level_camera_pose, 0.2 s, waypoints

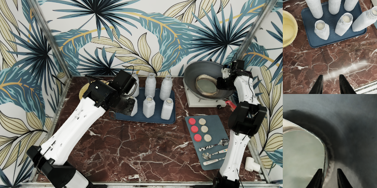R 497 771 660, 2 88 48, 99 3 -10, 26. L -63 594 390, 16 89 43, 94 1 -35, 29. Camera 884, 1 79 61, 100 -1 0
R624693415502588548599503490026 L484649347516589543594501465029

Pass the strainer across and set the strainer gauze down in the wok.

R622676413501583556600505492026 L484649347516589542594501465030
